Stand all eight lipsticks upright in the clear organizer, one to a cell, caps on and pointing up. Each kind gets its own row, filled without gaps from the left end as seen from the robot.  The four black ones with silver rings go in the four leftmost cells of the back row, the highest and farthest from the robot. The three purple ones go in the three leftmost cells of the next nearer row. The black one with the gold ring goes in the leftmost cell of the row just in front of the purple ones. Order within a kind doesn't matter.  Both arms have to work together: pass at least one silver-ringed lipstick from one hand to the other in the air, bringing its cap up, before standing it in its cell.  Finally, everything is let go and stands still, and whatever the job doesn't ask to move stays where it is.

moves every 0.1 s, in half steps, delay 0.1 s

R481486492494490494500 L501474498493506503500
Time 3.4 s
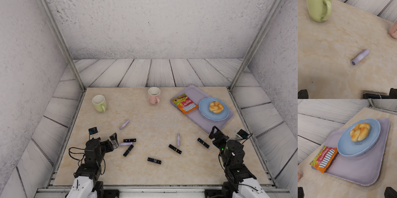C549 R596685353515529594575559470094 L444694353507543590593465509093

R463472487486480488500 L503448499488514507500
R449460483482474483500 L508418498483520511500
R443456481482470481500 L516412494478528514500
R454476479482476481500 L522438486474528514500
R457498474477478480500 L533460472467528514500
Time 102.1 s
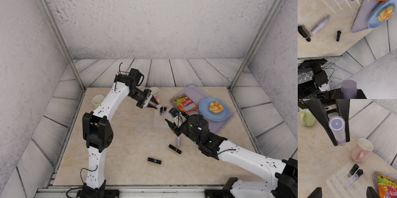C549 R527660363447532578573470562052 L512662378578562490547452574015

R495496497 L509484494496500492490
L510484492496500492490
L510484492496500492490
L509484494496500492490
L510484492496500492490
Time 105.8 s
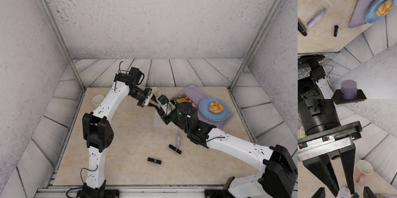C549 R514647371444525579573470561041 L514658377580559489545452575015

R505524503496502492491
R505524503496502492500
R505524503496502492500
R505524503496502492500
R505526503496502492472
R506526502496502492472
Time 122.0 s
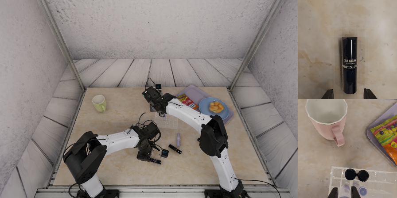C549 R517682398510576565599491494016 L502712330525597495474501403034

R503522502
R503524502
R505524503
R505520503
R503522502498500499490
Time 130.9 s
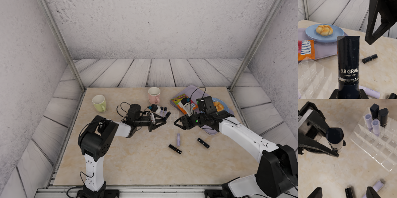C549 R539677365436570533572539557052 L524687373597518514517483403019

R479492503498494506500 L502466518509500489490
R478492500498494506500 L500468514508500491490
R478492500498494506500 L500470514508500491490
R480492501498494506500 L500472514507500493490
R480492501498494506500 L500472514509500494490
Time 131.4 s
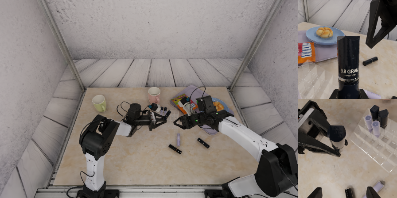C549 R539676365436570533572539557052 L525686374598517514517482403019

R480492501498494506500 L500472514509500494490
R480492501498494506500 L500472514509500494490
R480492501498494506500 L500472514509500494490
R483492501498496506500 L500472514509500494490
R488494499 L500472514509500494490
R493494500 L500472514509500494490
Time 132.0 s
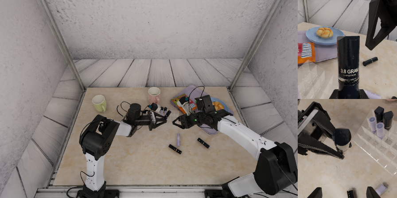C549 R537676365435569531571541558052 L525686374598516514517482403019

R496496499 L500472514509500494490
R496496499 L499476512507500493490
R497496501 L498484506505500496490
L499494502
hold
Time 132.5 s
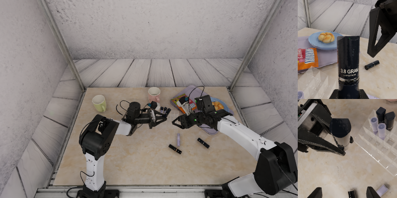C549 R537676365434569531570541558052 L525683376598514514516485402019

hold
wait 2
R485488519503502499500 L499486504501500498490
R471478536 L498474506504498498490
R475482534 L498476506
R480492534502504497500 L498482503
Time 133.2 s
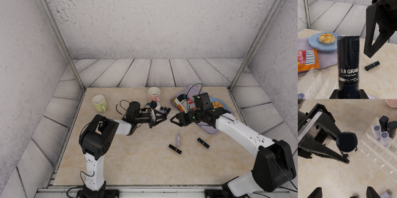C549 R533673368432567531569542560052 L525682376598513514516486402019

R485502531499506494500 L499484502
R482502534500506493500 L499484502
R487504527500506493500 L499484502
R493508522499506494500 L500484500
R497510519499506494500 L498484499
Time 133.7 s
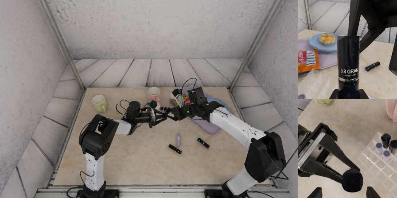C549 R528670374432566532569541560052 L525682377598513515516486402019

R497512519499506494500 L498486499
R495512518499504494500 L498486499
R497510515499504494500 L498486499
R497508515501504496492 L498486499
R500508514499504494492 L498486499
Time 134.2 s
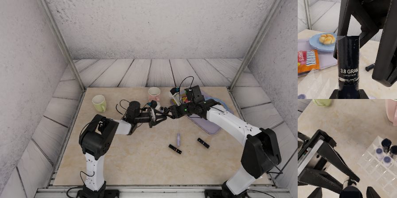C549 R526671377433566532569541560050 L525682377598513515516486402019

R502510511499504494480 L498486499
R504510508499504494484 L499486502
R508512503499504494491 L499492502
R508512503499504494500
R508512503499504494500
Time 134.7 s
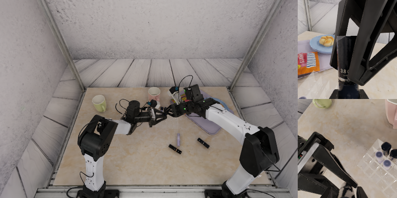C549 R525670378432566532569541560029 L525680376598512515516487402019

R508512503499504494500
R509512501499504494472
R508512498499504494472
R505510496498502496482
R503510495497500498482
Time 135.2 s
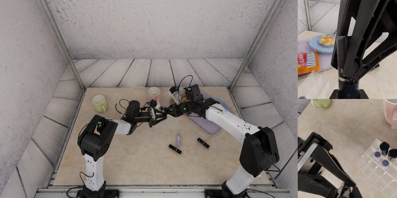C549 R525671379433567533570540559019 L525680376598513515516487402019

R503510495497500498482
R503510495
R503510495
R503510495
R503510495
R503510495
R503508495
R503510495
R503508495
R503508495
R503508495
R503508495
R503508495
R503508495
R503508495
R503508495
R503508495
R503508495
R503508495
R503508495
R503506495
R502506497
R502504497
R502504497
R502504497
R502504497
R502504497
R502504497
R502504497
R502504497
R501504498
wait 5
R506496523 L499488502503500499520
R511492548 L499478504506500499520
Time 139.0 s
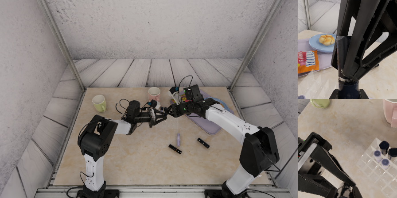C549 R525671379434567533570541559019 L525680376598513514516486402020

R510490562506492494490 L499478504506500499517
R504470577519486496490 L499492494
R496450564532472495490 L479506481493504503500
R487444552538464494490 L459510475492506504500
R488450543539460492490 L433506467497494508500
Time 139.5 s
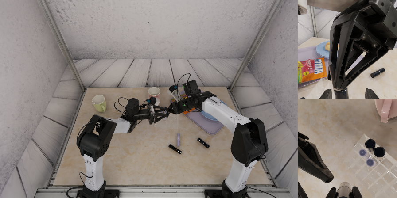C549 R529676385439575526570536561019 L523675380598509519520492402038

R489460538538458489490 L419506459501486510500
R490464534532468495490 L444514458499490512500
R491466535532468495490 L447510460504484512513
R491464535533466493490 L444516461506478513513
R489462538531472497490 L451528462498480513507
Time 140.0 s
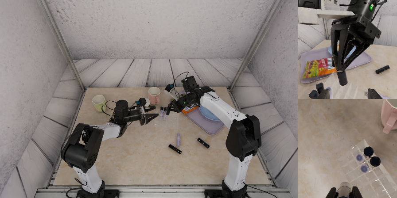C549 R529675388441578522558522578019 L510668375595509530530501405047

R491464539534470496490 L447518465501476513500
R492468538533468493490 L441516463504472512500
R492466538531474497490 L451530465498476513500
R493472543532474495490 L444524465501474513500
R496478545532474495490 L439526465503470514500
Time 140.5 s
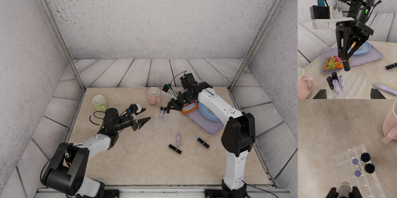C549 R528675390443580518544511589019 L499663369588507547546513412050

R495476547529480496490 L449538468496476514500
R502490547523490498490 L449538468498476513500
R507496543516498501490 L453544476496478514500
R509500544512502503490 L448558473493476514500
R507498543512504503490 L461552479492484512500
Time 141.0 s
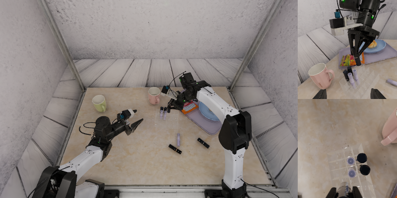C549 R529678392445582517535505593019 L488660364578504562560523423050

R502494540512502503490 L469556485491488511500
R497488537514502504490 L476564489488490511500
R496484536516500506490 L479566488486492510500
R496484536516500506490 L482558488488494507500
R497484537516500506490 L484554487488496507500
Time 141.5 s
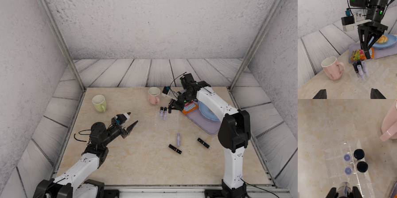C549 R531680393446583516536506593019 L481662362571504570567528431050

R497486537514502507490 L486554488491496506500
R496486538514502507490 L487548487491496506500
R495486537514502507490 L489546488491496506500
R493484536514502507490 L493540488491498506500
R493484536516500508490 L498540489489502505500
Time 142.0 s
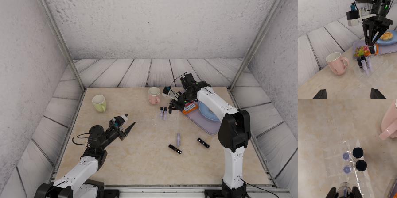C549 R531681393446583516536506593019 L478664361568504573570529434050

R493482536516500508490 L501542491489502505500
R493482536514500507490 L502544489488504504500
R491480535516502508490 L504544491488504504500
R491480535516502508490 L504544491488504504500
R491478535516502508490 L504544491486504503500
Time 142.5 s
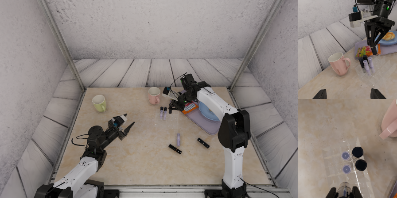C549 R532682393446583516536506593019 L477663361567503574570530436050

R491474535516502508490 L504546491485504504500
R491472535516502508490 L504548491485504504500
R491472535516502508490 L504548491485504504500
R491472535516500508490 L504548491485504504500
R491472535516502508490 L504548491485504504500
R491472535516502508490 L505548489485504504500
R491472535516502508490 L506542492486504503500
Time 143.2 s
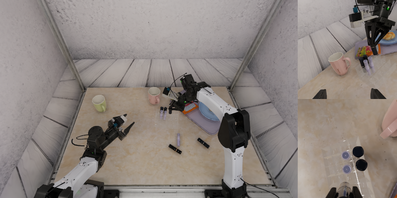C549 R532682393446583516536506593019 L477665361567504574570530436050

R491472535516502508490 L506530494489504502500
R491472535516502508490 L506524494492504502500
R491474532514500507490 L506520494492504502500
R491476528513500506490 L506520494492504502500
R492482519509500504490 L506520494492504502500
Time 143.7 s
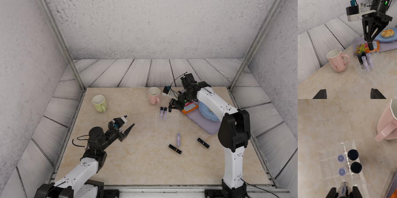C549 R531681396445581519536503593019 L477667361567506574570529435050

R495492511505500503490 L506520494492504502500
R494494508 L506520494492504502500
R496494507 L506516494494504501500
R496494507 L505514496
R496494507 L504508498
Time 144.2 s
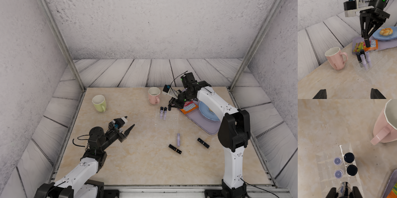C549 R531680397445581521537501593019 L477668361567508574570528434050

R496494507 L502504497
R496494507
R496494507
R496494507
R496494507
R499498509
R504502512503502502490
R507504514
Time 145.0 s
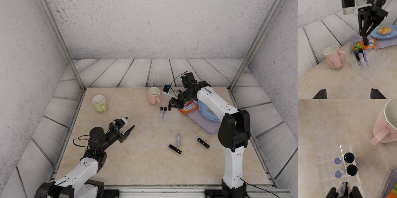C549 R531680397445581521537501593019 L478669360568509573569527433050

R509508516504504501490
R507512512
R503518509
R500520507502500501490
R500524507
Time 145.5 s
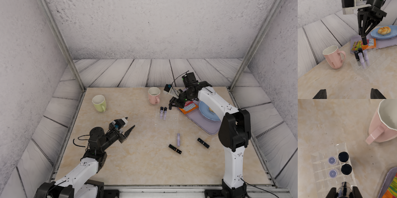C549 R532680399444580523538499593019 L478670360568509573569527433050

R500528507503500499490
R499526509
R497524508504500501490
R497524508
R497526508
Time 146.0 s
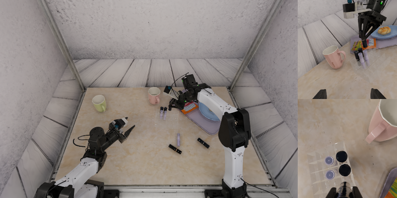C549 R532684400444580524538499592019 L478670360568509573569527433050

R497522508506500502490
R496522509506500502490
R497524508
R496514509506500502490
R497510508
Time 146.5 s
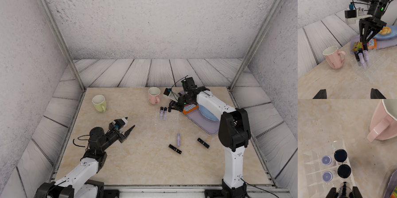C549 R532688400444579525538498592019 L478669360568508573569528433050

R499510504
R499506504
R498504503
R499504502
R499504502
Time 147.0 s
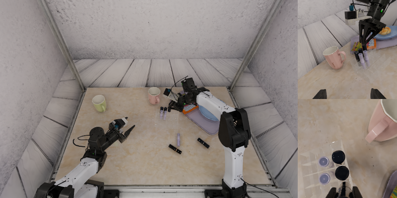C549 R532689401444578526538497592019 L478669360568508573569528433050

R500504500
R500504500
R500504500
R500504500
R500504500
R500504500
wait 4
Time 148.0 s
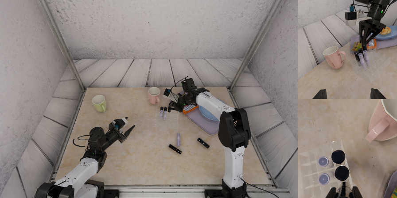C549 R532689401444578526538496592019 L478669360568508573569528433050

R500504500
R501506498
R500508500
R502508501
R501504506
R502504508504500501490
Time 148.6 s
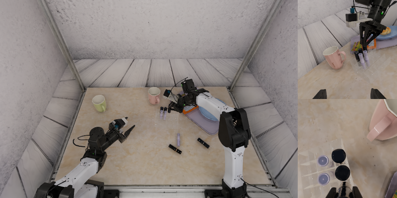C549 R532691400444578526538496592019 L478669360568508573569528433050

R503504507
R501504506
R502508504500500500490
R499512504
R501518503
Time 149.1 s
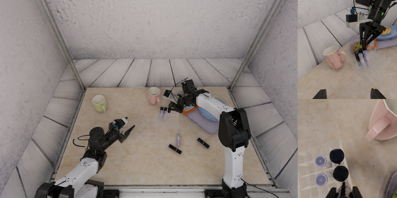C549 R532691401443578527538495592019 L478669360568508573569528433050

R501524503496500499490
R501522503
R501516503
R501506503
hold
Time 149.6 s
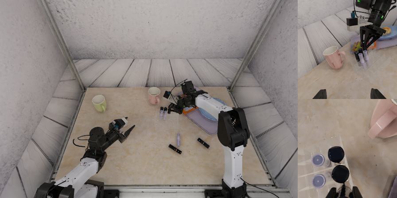C549 R532694401444578526538497592019 L478669360568508573569528433050

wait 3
R498504503
R498508503497502501490
R488512499497500501490
R481514497496498499490
R479512496496500499504
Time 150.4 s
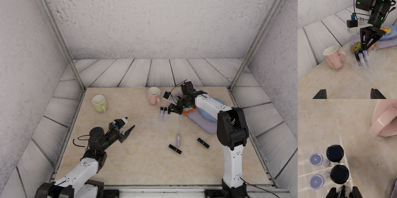C549 R532696401444579525538498592019 L478669360568508573569528433050

R484510499
R493504500497502501514
R499498504499504502510
R499486504501504503506
R498476503503502502500
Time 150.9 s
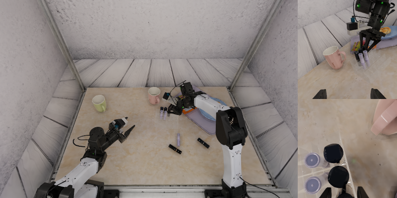C549 R532698401444580524539499592030 L478669360568508573569528433050

R494454501509502504500
R494434501513502506500
R496408499519502508500
R497384498523502508500
R516382479517506504500
R537396459507512497500
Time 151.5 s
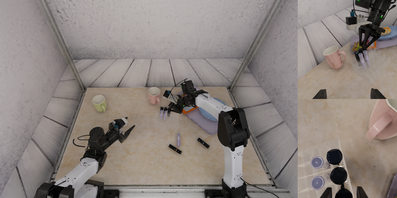C549 R532691402443577528539495592029 L478669360568508573569528433050

R540428454499514494500
R555464443489516491509
R565488435484518487509
R574500424481520485506
R559492441489516488500
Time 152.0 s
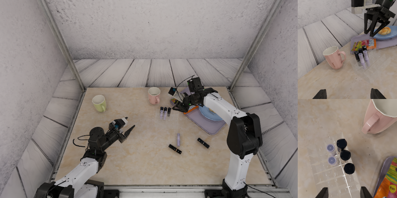C549 R540682394447579531545495589037 L478669360568508573569528433050

R556488441492516487500
R557494439492516487500
R569504428487518487500
R556500444491516489500
R555504446491516489500
